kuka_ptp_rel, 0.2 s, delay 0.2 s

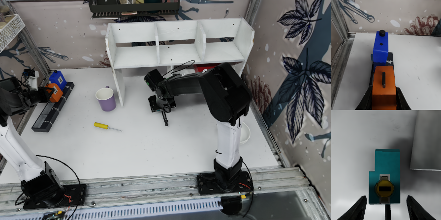R joints 36 106 68 -27 13 23, 365 -92 51, 46 5 -89, 18 -98 3, 61. L joints 27 110 56 21 35 11, 473 443 95, 88 -18 -45, -13 -98 14, 28. Camera -227 -69 712, 65 -5 -76, -8 -100 -1

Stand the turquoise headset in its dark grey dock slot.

R: PTP_REL {A1 -0.14, A2 0.88, A3 0.69, A4 -0.02, A5 -0.09, A6 0.19}
R: GRIP(59.6)
L: PTP_REL {A1 0.38, A2 0.96, A3 0.23, A4 0.59, A5 0.34, A6 0.24}
L: GRIP(0.0)
